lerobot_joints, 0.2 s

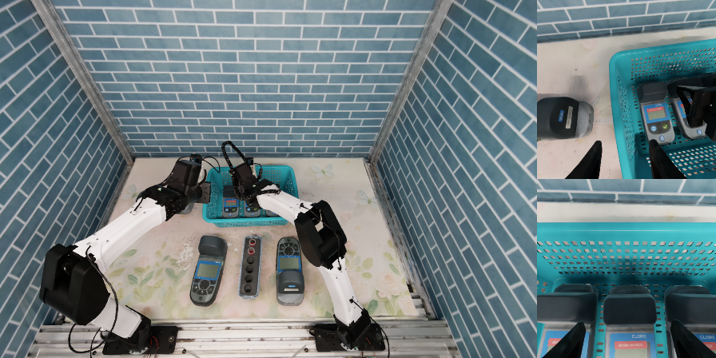R joints 38 127 102 -24 24 26, 492 -3 103, 71 5 -70, 6 -100 -1, 76. L joints -25 89 73 -28 -13 -13, 413 154 198, 72 -9 -69, -12 -99 1, 45. Camera -131 -52 890, 64 -2 -76, -2 -100 1
{"right_j1.pos": 38.3, "right_j2.pos": 126.7, "right_j3.pos": 101.6, "right_j4.pos": -24.5, "right_j5.pos": 23.7, "right_j6.pos": 25.8, "right_grip.pos": 80, "left_j1.pos": -24.6, "left_j2.pos": 89.5, "left_j3.pos": 72.6, "left_j4.pos": -28.3, "left_j5.pos": -12.5, "left_j6.pos": -12.7, "left_grip.pos": 48}

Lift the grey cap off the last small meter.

{"right_j1.pos": 36.7, "right_j2.pos": 132.3, "right_j3.pos": 104.5, "right_j4.pos": -21.7, "right_j5.pos": 22.8, "right_j6.pos": 24.3, "right_grip.pos": 81, "left_j1.pos": -24.6, "left_j2.pos": 89.5, "left_j3.pos": 72.6, "left_j4.pos": -28.3, "left_j5.pos": -12.5, "left_j6.pos": -12.7, "left_grip.pos": 48}
